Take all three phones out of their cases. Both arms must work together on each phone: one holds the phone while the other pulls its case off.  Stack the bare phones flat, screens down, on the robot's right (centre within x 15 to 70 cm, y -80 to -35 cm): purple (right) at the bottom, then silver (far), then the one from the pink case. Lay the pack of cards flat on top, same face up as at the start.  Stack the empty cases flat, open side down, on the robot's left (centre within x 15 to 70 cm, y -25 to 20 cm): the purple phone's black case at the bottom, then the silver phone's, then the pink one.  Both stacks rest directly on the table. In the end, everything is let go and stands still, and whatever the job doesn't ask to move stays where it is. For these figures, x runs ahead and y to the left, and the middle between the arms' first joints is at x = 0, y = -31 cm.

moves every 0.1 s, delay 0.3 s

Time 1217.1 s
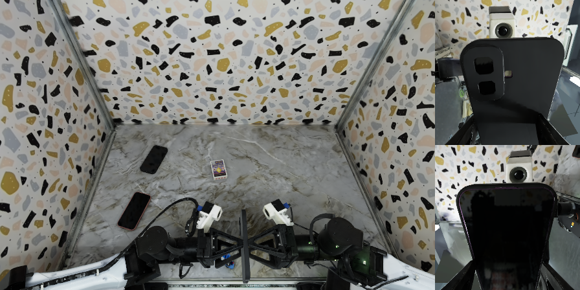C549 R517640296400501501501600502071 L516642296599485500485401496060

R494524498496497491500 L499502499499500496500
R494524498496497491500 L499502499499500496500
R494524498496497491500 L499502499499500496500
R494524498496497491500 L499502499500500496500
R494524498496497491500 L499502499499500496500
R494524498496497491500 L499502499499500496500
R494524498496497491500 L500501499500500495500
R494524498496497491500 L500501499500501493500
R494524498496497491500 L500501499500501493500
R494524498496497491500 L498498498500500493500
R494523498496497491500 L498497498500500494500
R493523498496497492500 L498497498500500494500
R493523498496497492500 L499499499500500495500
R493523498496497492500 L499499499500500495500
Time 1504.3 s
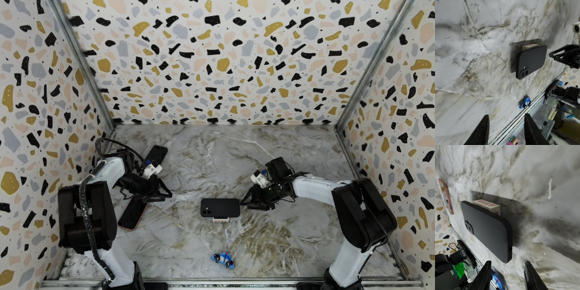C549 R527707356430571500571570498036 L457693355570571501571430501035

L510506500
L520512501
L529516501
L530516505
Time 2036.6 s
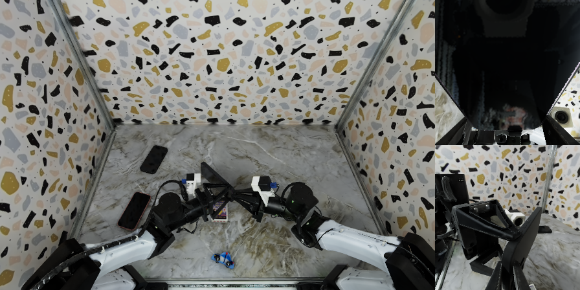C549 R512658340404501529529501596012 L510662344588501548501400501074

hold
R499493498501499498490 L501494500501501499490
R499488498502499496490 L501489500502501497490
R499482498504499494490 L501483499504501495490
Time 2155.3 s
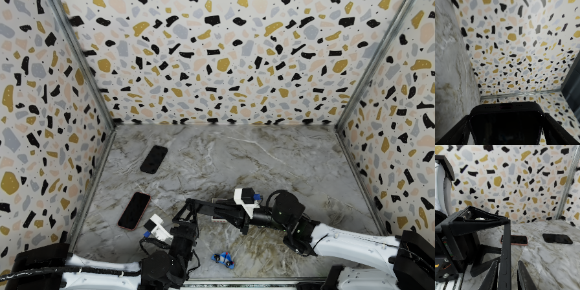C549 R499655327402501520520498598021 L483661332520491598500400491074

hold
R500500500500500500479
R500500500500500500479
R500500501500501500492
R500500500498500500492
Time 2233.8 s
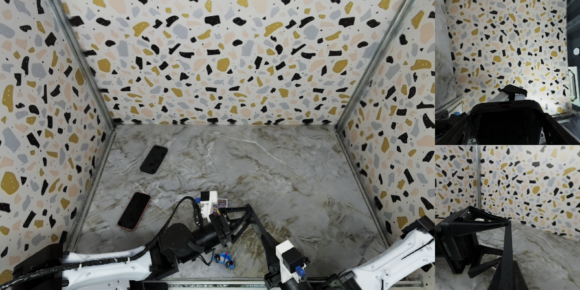C549 R528640302457497590590489543009 L522647318589486542489401490074

R493505494499496501493 L508500504
R493505495499496501492 L508500504
R493505494499496501493 L508500504
R492505494499496501493 L508500504
R493505494499496501493 L508500504
R493505494499496501493 L508500504
R493505495499496501493 L508500504
R493505495499496501493 L508500504
R492505494499496501493 L508500504
R493505494499496501493 L509499506
R493505494499496501493 L510498507500502502490
R492505494499496501493 L512497508500502502490
R492505494499496501492 L513497508
R492505493499495501493 L512497507
R491506492499495501493 L511498506
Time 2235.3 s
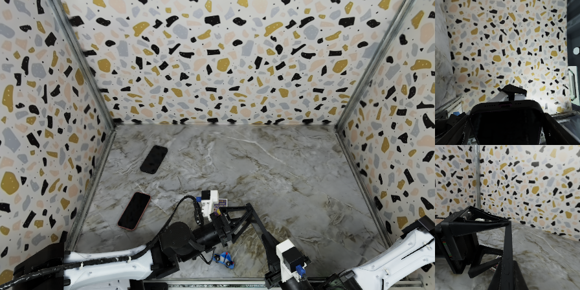C549 R528640302457497590590489542009 L523647319590486542489401490074

R490506491499495501493 L510498506
R490506491499495501493 L509498505
R490506491499495501493 L509498505
R490506491499495501492 L509498505
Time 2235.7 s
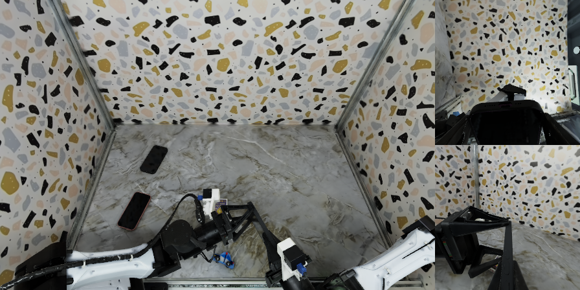C549 R529640303458497591590489542009 L524646319590486541489401490074

R490506491499495501493 L509498505
R490506491499495501493 L509498505
R490506491499495501493 L509498505
R490506491499495501493 L509498505
R490506491499495501492 L509498505
R490506491499495501493 L509498505
R490506491499495501493 L509498505
R490506491499495501493 L511498506
R490506491499495501493 L512498508
R490506491499495501493 L514497509500502502490
R489506491499494501493 L515496509500502502490
R489507490499494501493 L513497508
R488507489499494501493 L512497507
R487508488499494501493 L511498506
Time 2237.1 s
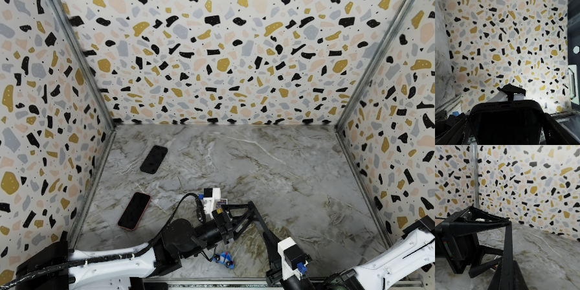C549 R529640304458497591590489541009 L524646320590486540489401491074

R487508488499493501493 L511498506
R487507488499493501492 L511498506
R487507488499494501493 L511498506
R487508488499494501492 L511498506
R487507488499493501493 L511498506
R488507489499493501492 L511498506
R487507488499493501492 L511498506
R487508488499493501492 L511498506
R487508488499493501492 L511498506
R487508488499494501492 L511498506
R487508488499493501492 L512498507
R487508488499493501492 L514498508
R487508488499494501492 L515497509500501503490
R486508488499493501492 L516497510500502503490
R486508488498493502492 L514498509500501503490
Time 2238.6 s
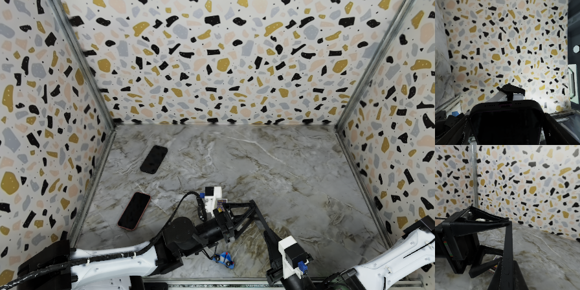C549 R530639304459497591591489541009 L525646321591485539488401491074

R486509487499493502492 L514499508500501503490
R485509486499492502492 L513499507
R485509486499492502492 L512499507
R485509486499492502492 L512499507
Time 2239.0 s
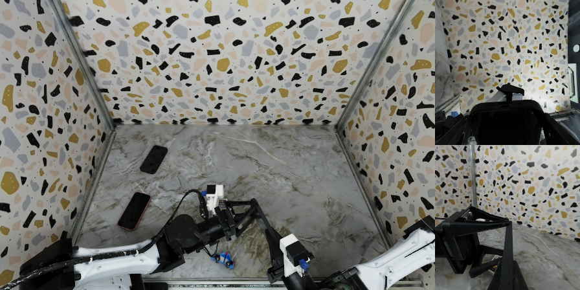C549 R531639305460497591591489540009 L526645321591485538488401491074

R485510486499492502492 L512500507500500503490
R485510486498492502492 L512500507500500503490
R485510486499492502492 L512500507500500503490
R485510486499492502492 L512500507500500503490
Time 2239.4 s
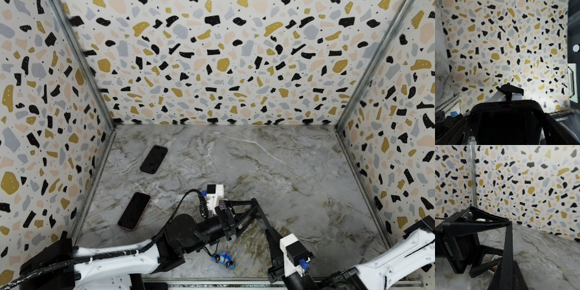C549 R531639305460497591591489540009 L526645321591485538488401491074

R485510486499492502492 L512500507500500503490
R485510486498492502492 L512500507500500503490
R485511486499492502492 L512501507500500503490
R485511486499492502492 L512501506500500503490
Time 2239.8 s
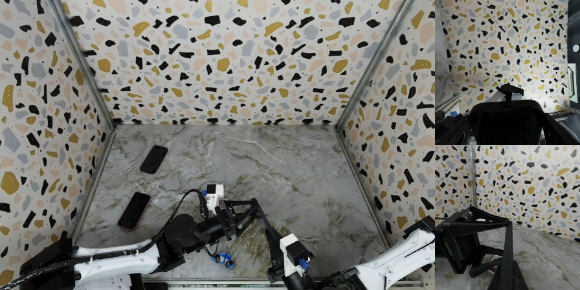C549 R531638305460497591591489540009 L526645321591485538488401491074

R485511486499492502492 L513499508500501503490
R485511486499492502492 L515499509500501503490
R485511486499492502492 L517498510500501503490
R484511485499492502492 L518497510500501503490
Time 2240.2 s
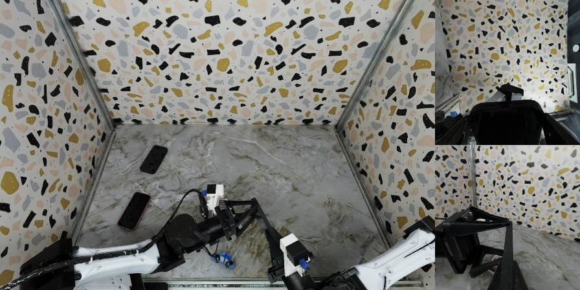C549 R531638305460497591591489540009 L526645321591485538488401491074

R484511484499492502492 L516498509500501503490
R483512483499492501492 L515499508500501503490
R483512483499491501492 L515499507500501503490
R483513483499491501492 L514499507500500503490
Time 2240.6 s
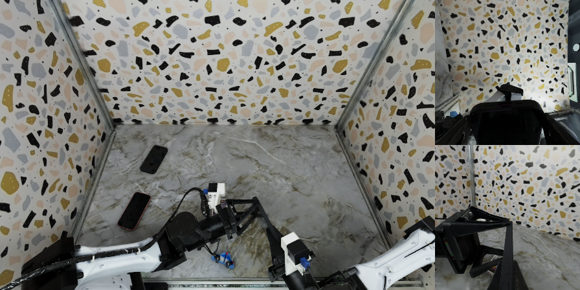C549 R531638305460497592591490539009 L527645322592485537488401491074

R483513483499491501492 L514499507500500503490
R482513483499491501492 L514499507500500503490
R482513483499491501492 L514499507500500503490
R482512483499491501492 L514499507500500503490
R482512483499491501492 L514499507500500503490
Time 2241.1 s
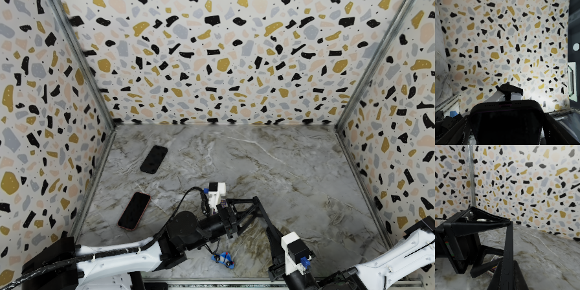C549 R531638305461497592592490539009 L527644322592485537488401491075

R482512483499491500492 L514498507
R482511483499491500492 L514498507
R482511483499491500492 L514497507
R482510483500491500492 L514496507
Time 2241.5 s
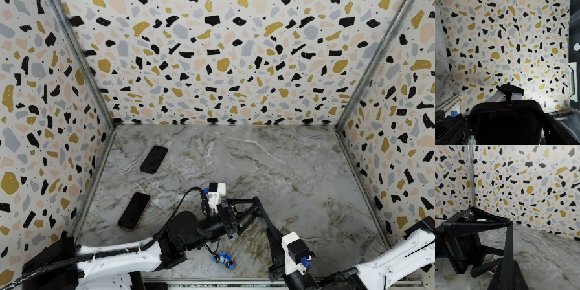C549 R531638305461497592592491539009 L527645322592486537488401491075

R482508483500491499492 L513495507
R482508483500491499492 L513494507
R482508483500491499492 L513495507
R482508483500491499492 L513495507
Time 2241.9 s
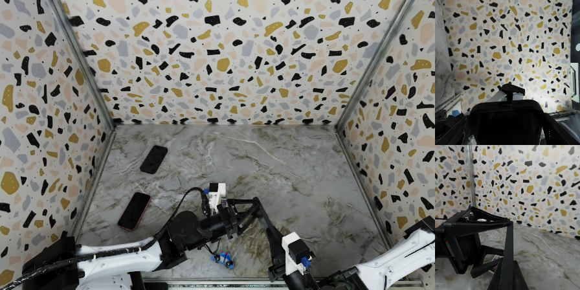C549 R531639306461497592592492539009 L527646322592487537489401492075

R482508482500491499492 L514496508
R482508483500491499492 L516497508
R482508483500491499492 L517496509
R481508482500491499492 L518496509501501502490
R481508482500491499492 L517496509
R481508481500491499492 L516496508
R480508481500491499492 L516497508
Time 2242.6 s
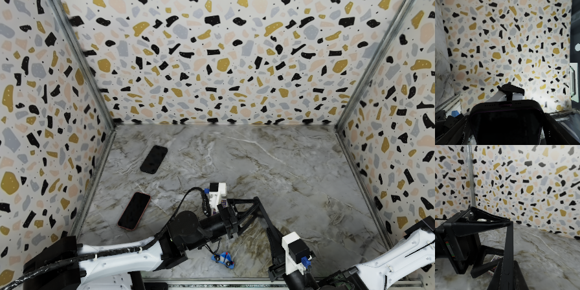C549 R532639306461497592592492539009 L528646323592486537489401492075

R480508481500490499492 L516497507
R480508481500490500492 L516496507
R480508481500490499492 L516497507
R480508480500490499492 L515497508
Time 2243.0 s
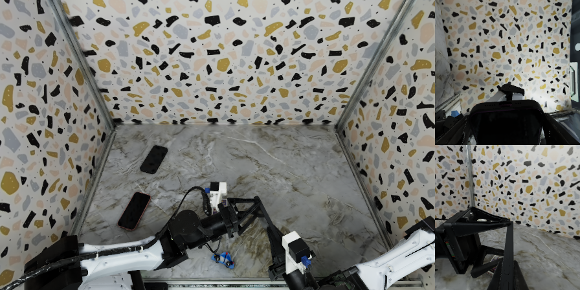C549 R532639306461497592592492538009 L528645323592486536489401492075

R480509480500490500492 L515497508
R480509481500490500492 L515497507
R480509481500490500492 L515497507
R480510480499490500492 L516498507
R480511481499490500492 L515499507500500503490
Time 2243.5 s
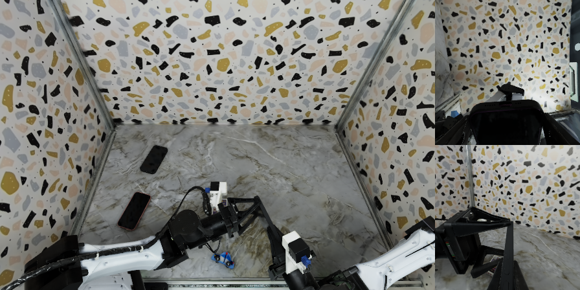C549 R532639306461497592592491538009 L528645323592486536488401492075

R480511481499490500492 L515499507500500503490
R480511480499490500492 L515499508500500503490
R480511480499490500492 L515499508
R480510480500490500492 L515498507
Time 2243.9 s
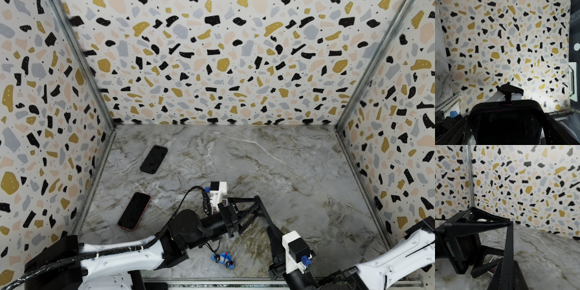C549 R532638306461497592592491538009 L528645323592486536488401491075

R480509480500490499492 L515497507
R480508480500490499492 L515496507
R480508480500490499492 L514496507
R480508480500490499492 L513496506
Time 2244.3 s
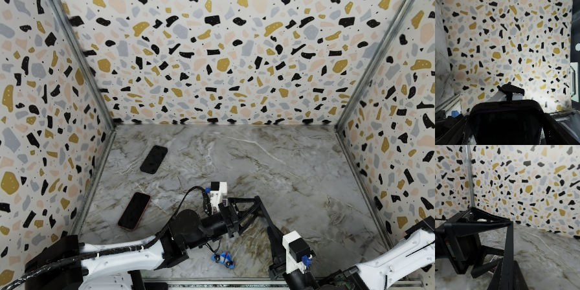C549 R532639306462497592592492538009 L528646323592487536489401492075

R479508480500490499492 L512496506
R480508480500490499492 L511497505
R480508480500490499492 L510497505501499502490
R480508480500490499492 L508498504
R480508480500490499492 L507498503
R480508480500490499492 L506498502
R480508480500490499492 L505499502501498502490
R480508480500491499492 L504499501
R480508481500491499492 L504500501
R481508481500491498492 L503501501
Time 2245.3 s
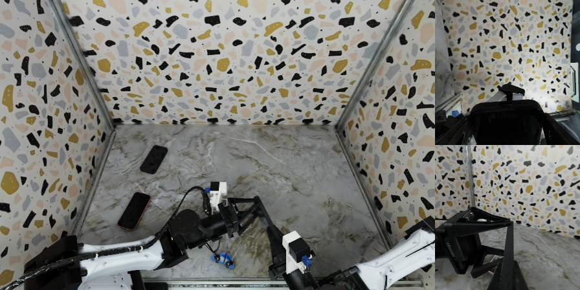C549 R532639306461497592592493538009 L528646323592487536489401492075

R482508482500491498492 L503500501501498501490
R482507482500491498492 L503500500
R483507483500491498492 L502500500
R484506484500492498492 L502501500501498501490
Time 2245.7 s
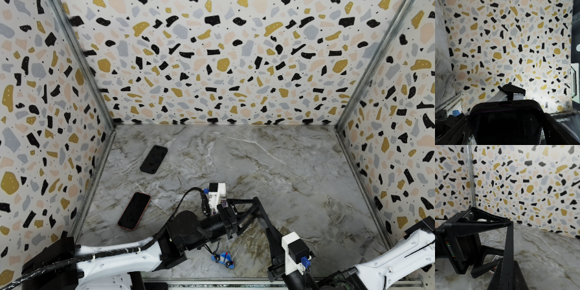C549 R531639306461497592592493539009 L527646322592487537490401492075

R484505484500492498492 L502501500
R485504485500492498492 L502500500
R485504486501493498492 L501500500501498501490
R486504486500493498492 L501500499
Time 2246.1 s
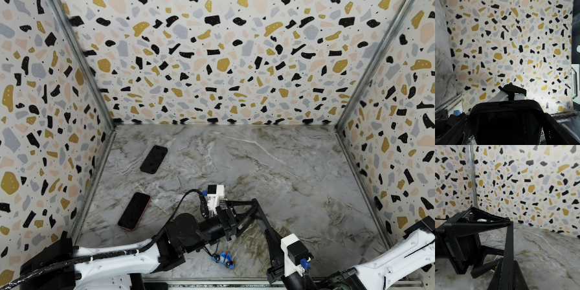C549 R531640305460497591591493540009 L526647322592488538490401492075

R486503487501493498492 L501500499
R487503488501493498492 L501500500
R487503488501494497492 L501500500501498501490
R487504488501494497492 L501501499
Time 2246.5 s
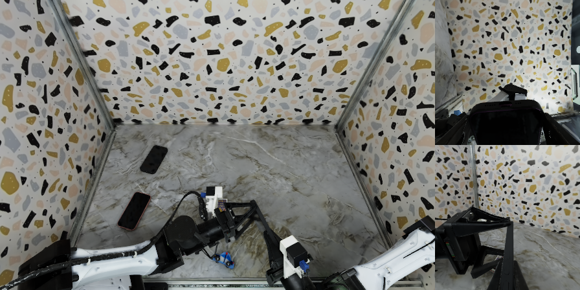C549 R530640304459497591591493541009 L525647321591488539490401492075

R488504489501494497492 L500501499
R489504490501494497492 L500501499
R489504490501494497492 L500502499
R490504491501495497492 L500502498501498502490
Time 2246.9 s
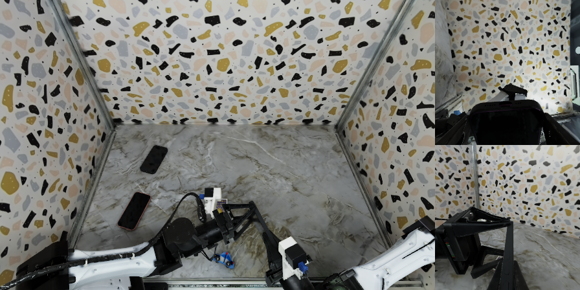C549 R529640303458497591591493542009 L525647320591487540490401492075

R490504492501495497492 L499502498
R491504492501495497492 L499502498
R491504493501496497492 L498502499
R492504494501496497492 L498503499
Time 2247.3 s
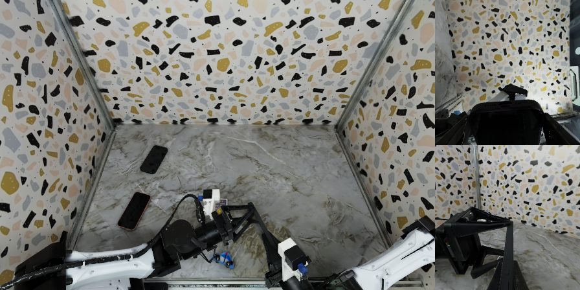C549 R529641303457497590590493543009 L524647319590487541490401492075

R493503495501496497492 L497502498
R494502496501497497492 L497502497501498501490
R495502497501497497492 L496502496
R496501498501497497492 L494502497501497501490
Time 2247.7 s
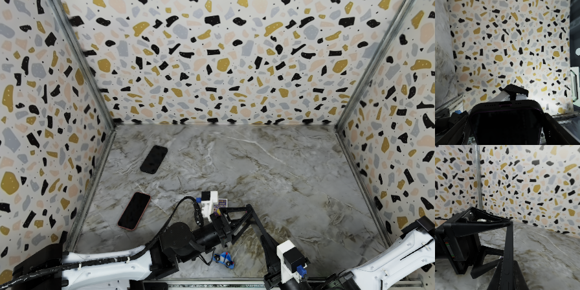C549 R528641302456497590590493544009 L523648318590488542490401492075

R497500499501498497492 L494502497501496501490
L493502497501496501490
L493502497501496501490
R502501502 L494502498501497502490
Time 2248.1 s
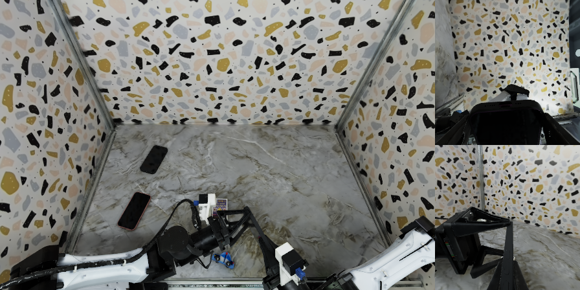C549 R526642301454498589589493546009 L521648317589488544490401492075

R504500503 L497502499501498502490
R505500504501503500492
R505499504501504500492
R505499504501504500492
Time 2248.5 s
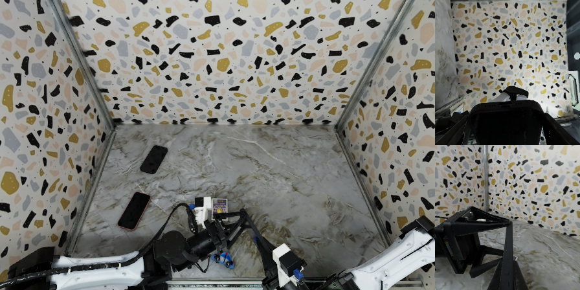C549 R525642300450498587587491549009 L519648316587487547490401492075

R505499504501503500492
R505500504501503500492
R505500504500503500492
R505502504500503501492 L501503500
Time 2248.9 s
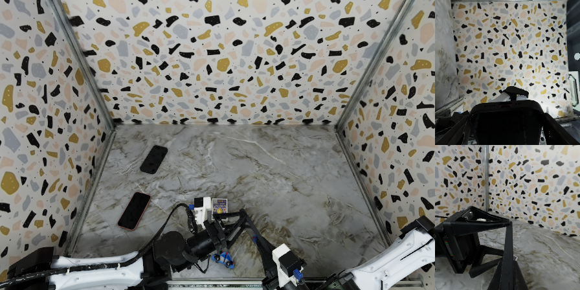C549 R525642300450498587587491549009 L519648316587487547490401492075

R505502503500503501492 L501504500
R504502503500503501492 L501504500
R504502503 L501503500
R503502503 L501503500
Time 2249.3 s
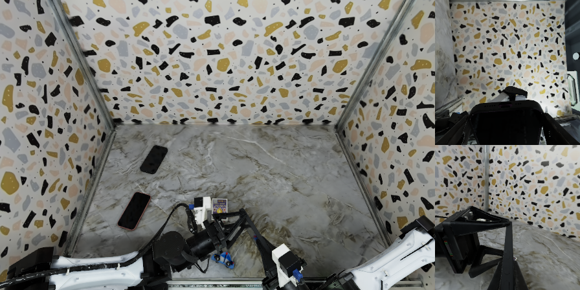C549 R525641300450498587586490549009 L519648316587487547489401492075

R503502502 L501502500
R503501502
R502500501
R502500501
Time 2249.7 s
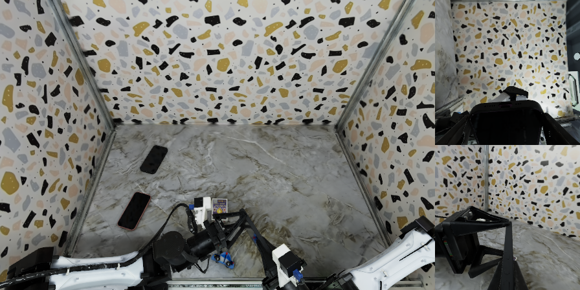C549 R525642300451498587587490549009 L519648316587487547490401492075

R502500501
R502500501
R502500501
R502500501
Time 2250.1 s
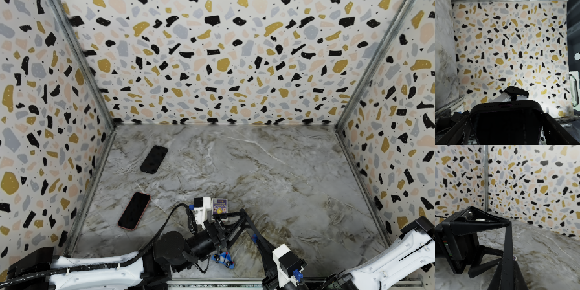C549 R525642300451498587587491549009 L519648316587488547490401492075

R502500501
R502500501
R502499501
R502500501500501500505
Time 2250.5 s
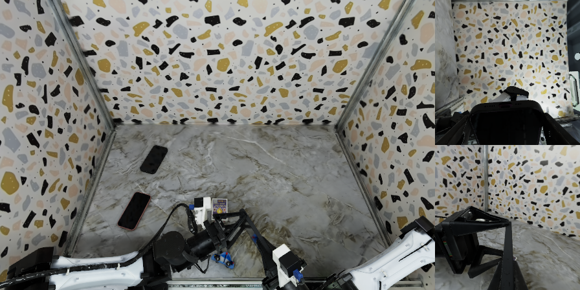C549 R525642300451498587587491549009 L519648316587488547490401492075

R502500501
R502500501
R502500501
R502500501
R502500501
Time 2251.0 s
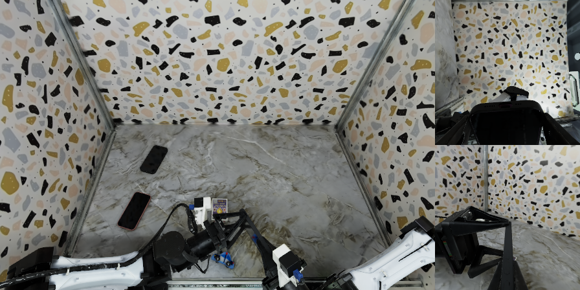C549 R525642300451498587587491549009 L519649316587488547490401492075

R502500501
R502500501
R502499501
R502499501
R501499501
R501499501
R501498501
R501498501
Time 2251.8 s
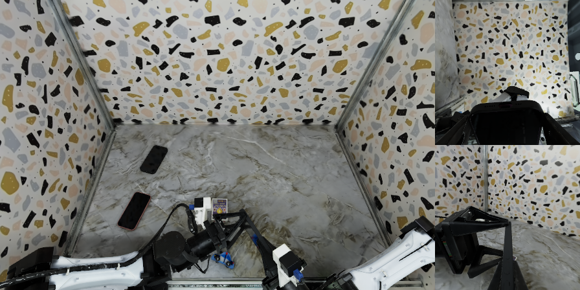C549 R525642300451498587587491549009 L519649316587488547491401492075

R501498500
R501498500
hold
R501498501
R501498501500501500508
R501498501
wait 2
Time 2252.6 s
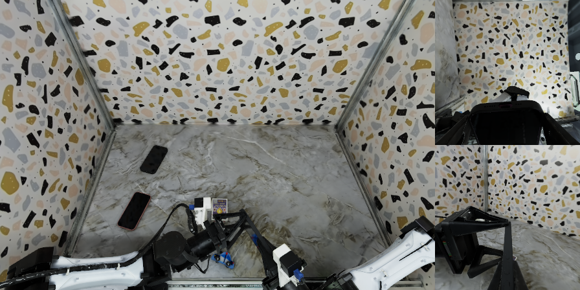C549 R525642300451498587587491549009 L519649316587488547491401492075

hold
hold
hold
hold
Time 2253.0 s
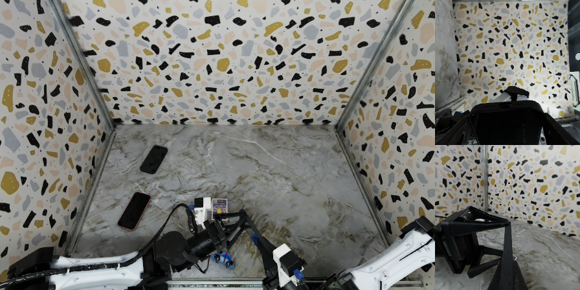C549 R525642300451498587587491549009 L519649316587488547491401492075

hold
hold
hold
hold
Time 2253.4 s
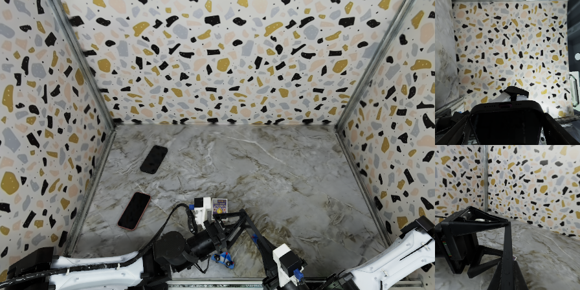C549 R525642300451498587587491549009 L519649316587488547490401492075

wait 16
R501500500500501500514
R501500500500501500510
R500505500501501497505 L500492500
R497521499506500488500 L498457499502500483490
R494526497508498484500 L499435499504500474490
R494524497508498485500 L500436499504500474490
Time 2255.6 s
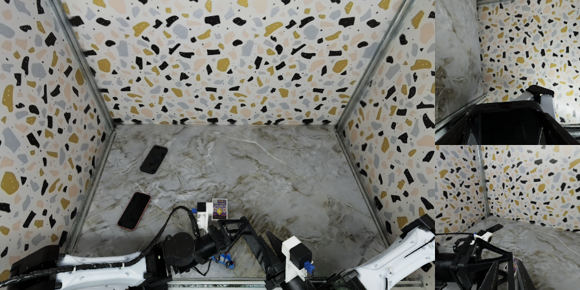C549 R527635301453497588588505547020 L520664316588508547513401494075

R496518498506498488500 L501442499503500476490
R496510498504498492500 L501449500503500479490
R497504498502498495500 L499458500503500482490
R497502499501498498500 L498468500503500486490
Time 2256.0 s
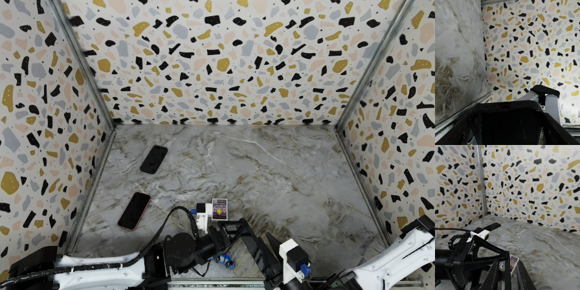C549 R527639301454498589589498546020 L519662316588507547511401494075

R497501499 L498476500503500489490
R497501499 L499482500502500492490
R497500498 L499487500502500494490
R497499498499497502500 L499492500501500497490
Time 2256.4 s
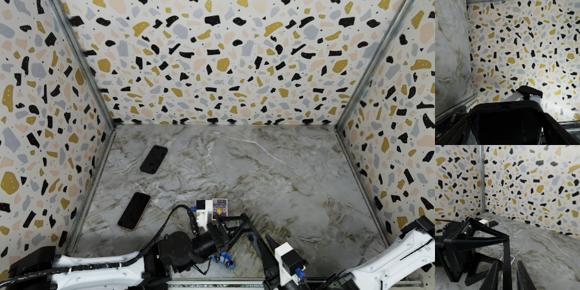C549 R526641301454498589588492546020 L520655316588497547500400493075

R497498498499498502500 L500496500
R497499498499498502500
R497499499
R497500499
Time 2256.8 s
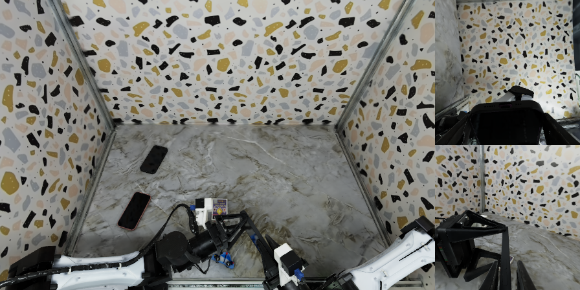C549 R526642301454498589588490546020 L519651316588491547494401492075

R497500499
R497500498
R497501498
R497501498
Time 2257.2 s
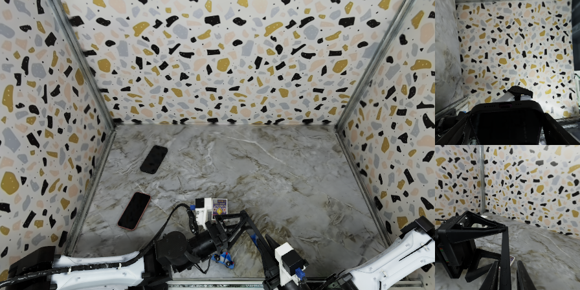C549 R526641301454498589588492546020 L519650316588490547494401492075

R497501499
R497500498
R497500498
R497500498 L497502505
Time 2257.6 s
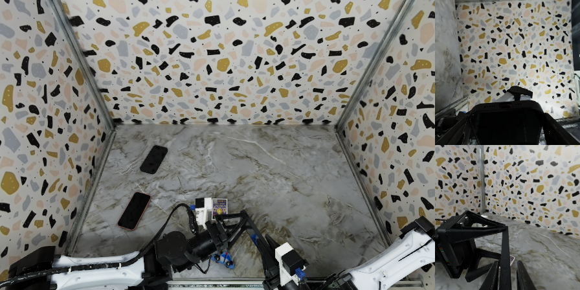C549 R526641301454498589588492546020 L519650316588490547494401491075

R497500499 L495502510
R497500499 L493502513
R497501499 L494503510
R498501499 L496504506
